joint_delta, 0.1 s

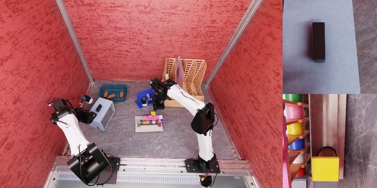R joints 38 122 117 -78 -10 -55, 324 -15 153, -1 20 -98, 100 7 0, 3. L joints 43 66 61 -66 36 54, 236 388 211, 60 -25 -76, -33 -94 5, 51. Camera -135 86 872, 63 0 -77, 2 -100 2

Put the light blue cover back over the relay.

R498500498497494499499 L496495491544498478501
